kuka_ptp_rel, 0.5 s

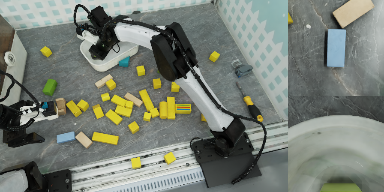R joints 35 148 127 -37 -12 -18, 493 76 30, 32 46 -83, 82 -57 0, 40. L joints 2 59 48 -78 17 89, 145 259 131, 3 -31 -95, -100 -7 -1, 65. Camera -117 -3 701, 47 -10 -88, -21 -98 0

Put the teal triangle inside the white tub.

R: PTP_REL {A1 -0.33, A2 -17.15, A3 -14.35, A4 -1.53, A5 4.43, A6 6.54}
R: GRIP(58.5)
L: GRIP(63.9)
